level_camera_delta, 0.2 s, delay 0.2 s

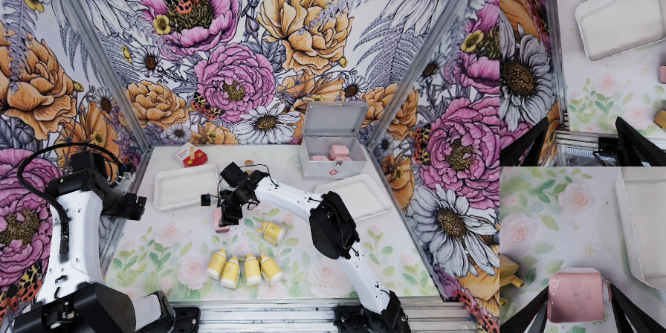R -105 724 377, -57 82 -9, -16 -1 99, 77. L -372 579 320, -14 94 31, 98 17 -6, 93. Camera 798, 0 76 65, 100 0 0

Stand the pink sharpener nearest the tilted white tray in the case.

R501468499502500502483 L500500500500500500501
